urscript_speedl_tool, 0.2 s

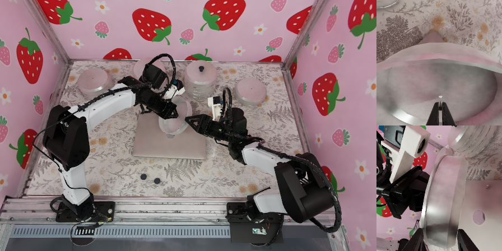R 21 727 438, -85 24 47, 40 87 28, 42. L -39 757 483, 57 82 7, 62 -37 -70, 6. Camera 891, 1 87 50, 100 -2 0

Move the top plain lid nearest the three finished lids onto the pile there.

speedl(in_tool([-0.001, 0.002, 0.000, 0.00, 0.00, 0.00]), a=5) # right
rq_move(179) # right
speedl(in_tool([-0.003, -0.005, 0.009, 0.00, 0.00, 0.00]), a=5) # left
rq_move(244) # left
